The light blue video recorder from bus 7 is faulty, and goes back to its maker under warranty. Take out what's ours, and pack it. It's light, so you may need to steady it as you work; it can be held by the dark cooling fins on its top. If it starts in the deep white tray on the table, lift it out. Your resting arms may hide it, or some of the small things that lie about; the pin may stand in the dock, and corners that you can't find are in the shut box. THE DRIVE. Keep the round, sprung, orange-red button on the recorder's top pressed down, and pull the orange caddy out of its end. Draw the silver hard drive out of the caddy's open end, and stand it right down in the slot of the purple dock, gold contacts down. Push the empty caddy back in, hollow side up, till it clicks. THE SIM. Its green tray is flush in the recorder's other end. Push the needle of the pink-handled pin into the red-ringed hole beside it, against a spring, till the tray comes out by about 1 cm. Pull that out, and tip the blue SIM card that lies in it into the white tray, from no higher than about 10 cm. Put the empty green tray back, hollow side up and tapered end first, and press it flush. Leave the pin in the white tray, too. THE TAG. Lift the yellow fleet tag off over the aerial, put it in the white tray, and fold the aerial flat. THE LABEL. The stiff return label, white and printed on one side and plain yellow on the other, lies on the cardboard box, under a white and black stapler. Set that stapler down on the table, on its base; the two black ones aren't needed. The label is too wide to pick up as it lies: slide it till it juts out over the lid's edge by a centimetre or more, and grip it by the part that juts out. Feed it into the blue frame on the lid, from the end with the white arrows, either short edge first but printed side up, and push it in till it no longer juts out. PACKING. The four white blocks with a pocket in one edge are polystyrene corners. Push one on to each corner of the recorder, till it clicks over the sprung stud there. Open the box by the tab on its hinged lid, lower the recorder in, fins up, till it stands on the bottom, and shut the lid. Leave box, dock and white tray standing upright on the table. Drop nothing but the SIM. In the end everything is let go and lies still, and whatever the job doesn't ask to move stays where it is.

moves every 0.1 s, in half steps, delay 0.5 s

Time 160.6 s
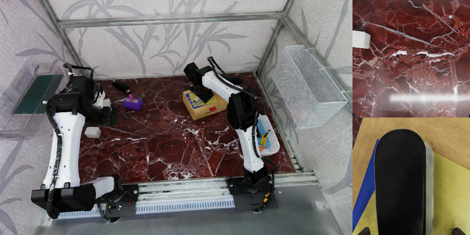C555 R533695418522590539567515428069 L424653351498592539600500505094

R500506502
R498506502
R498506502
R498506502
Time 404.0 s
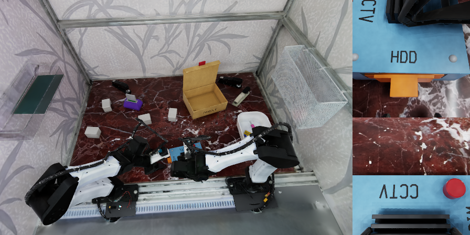C555 R509708336485571569597499523064 L476709331570569520528499404044

R426342547516460547490 L431482595477392523511
R432320575527454561490 L435478603487390519507
R453312596547450560490 L443474611499390516511
R467310601564448553490 L450476616505392512507
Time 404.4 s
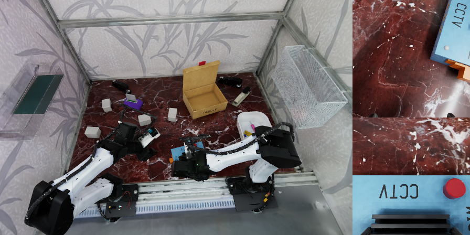C555 R513705336489572569596489527064 L466699345552579533562492422062

R472312593582448540490 L461484614514400509508
R476304589597448533490 L466486617522408505505
R482300575607452523490 L473498607524424503500
R487292563615454518490 L477508597524436503500
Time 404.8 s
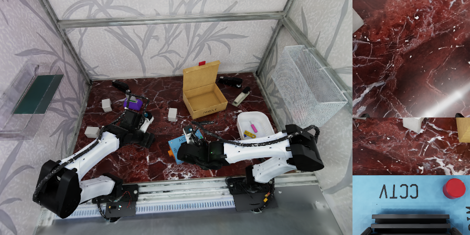C555 R512686347468563571591499542064 L459697360524587543592494462075

R488292547620456510490 L476516575518452505500
R490292536622458506490 L473522557512464505500
R489300520624458498490 L478508539510476504500
R488306507627458492490 L483496527510484504500
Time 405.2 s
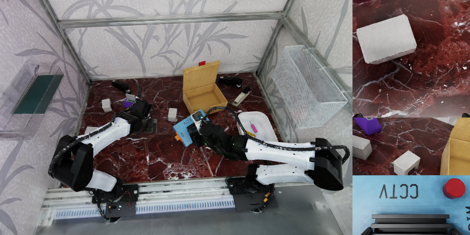C555 R518677362455542579581482556064 L457698376500586551600498502083

R478322497625456484490 L485486521510488504500
R473336487623454478490 L485484517508490504500
R463356478621448474490 L485488513506490504500
R455370470619444472490 L485488513504492504500
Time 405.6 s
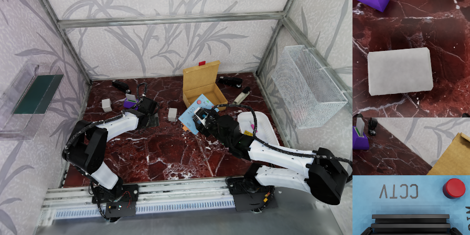C555 R524669373447520583566448555064 L455704383490584553598500518083

R442394461613434471490 L486490509504492504500
R432412455610426469490 L488496505502494504500
R420428448597416477490 L492504500
R410436448587408482490 L496506498
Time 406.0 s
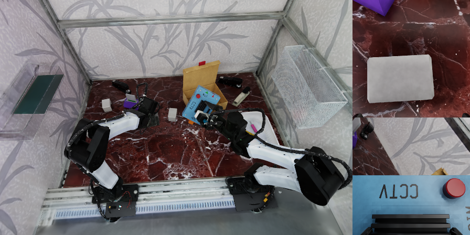C555 R525666378437507577540417540064 L455703385489583555598499521083

R402428445574404496490 L498504496
R403428441566404505490
R411430440554412511490
R421436438543420514490
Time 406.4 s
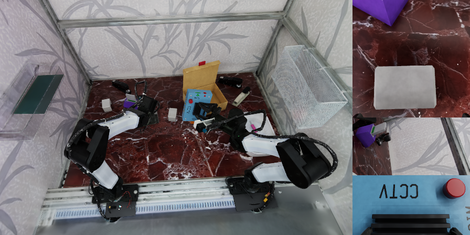C555 R519674377419509558506403525064 L454702386486581557597500524083

R433434443535432516490
R442436451529442517490
R462436464525458517490
R475434473523468519490
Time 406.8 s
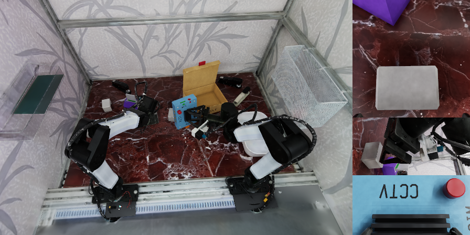C555 R507679374404513526490401512064 L453702386485581556597500524083

R485434477523474519490
R485432481523476519490
R485432483523478519490
R485432483523478519490
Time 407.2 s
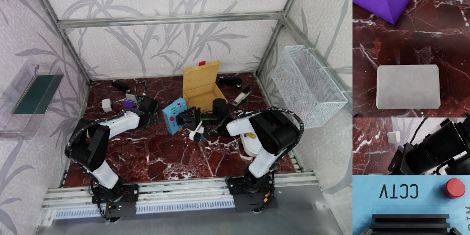C555 R499679369401512505488401505064 L453702386485581556597501524083

R489438485521480519490
R493452484517484515490
R497466486514488511490
R498476492510494508490
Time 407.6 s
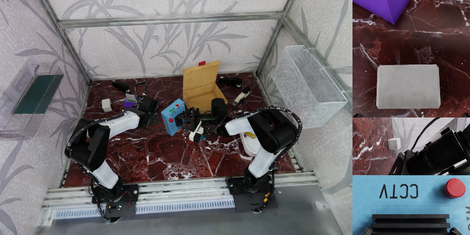C555 R498679368401512502489401504064 L453702386485581556597501524083

R498482498508498506490
R500488502506500504490
R500494504
R500500504
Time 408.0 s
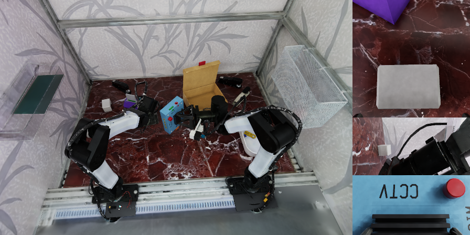C555 R497673367400506495494400498064 L453702386485581556597501524083

R500502504
R500504504
R500504504
R500504504
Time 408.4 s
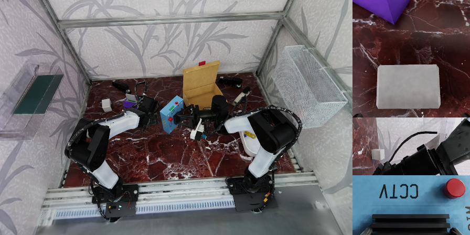C555 R497670366400503493497400494064 L453702386485581556597501524083

R500504504
R500504504
R500504504
R500504502
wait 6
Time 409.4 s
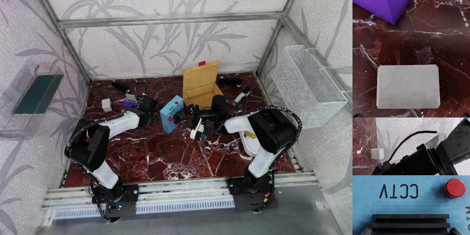C555 R497670366400503494497400494064 L453702386485581556597501524083

L497518514500500498500
L495534530502500496500
L490546536
L488560533
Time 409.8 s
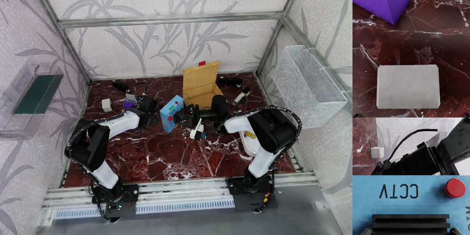C555 R497671366400503494497400495064 L453702386485581556597501524083

L493558526498502502500
L493552522496502502500
L493542518
L493536514
L496526510
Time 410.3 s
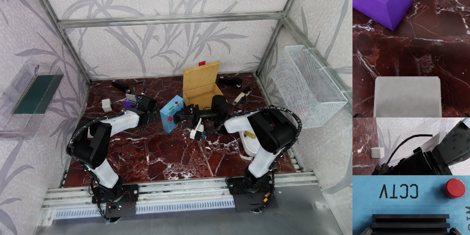C555 R497671366400504494497400495064 L452706390486581557597498526083

L498522508
L498520504
L496522502
L496522500
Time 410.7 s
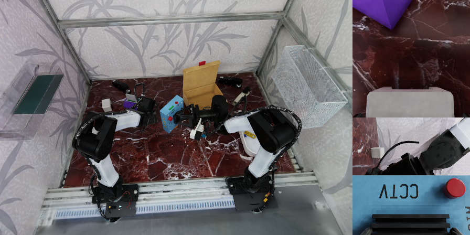C555 R497671366400504494497400495064 L451711392486582556597499526083

L496522500
L496520500
L496512498
L498506498
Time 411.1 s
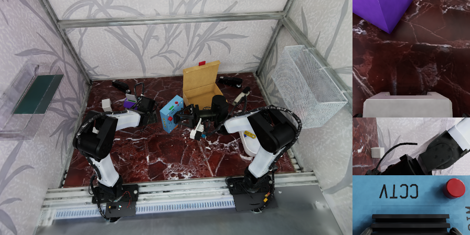C555 R497671366400504494497400495064 L451711393487581557597498525083

hold
L500502498498498500460
L500502498498498500460
L500502498498498500460
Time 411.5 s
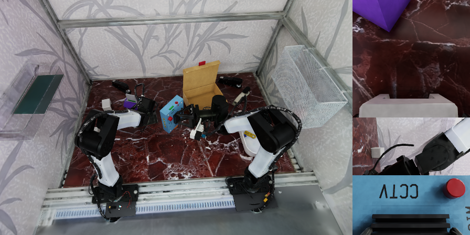C555 R497671366400504494497400495064 L451713393486582556597499525083

L500500498498500500460
L500500498498500500460
hold
hold
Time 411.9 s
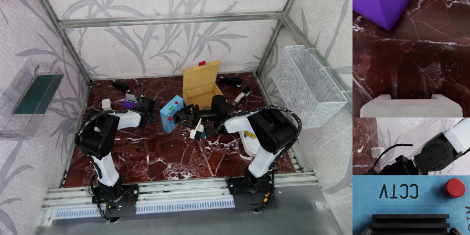C555 R497671366400504494497400495064 L451713393486582556597499525066

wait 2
L499478486490504504490
L497456472482508505490
L515408479484516505490
L532364496494522502490
L544330506502528498490
L546324500504530498490
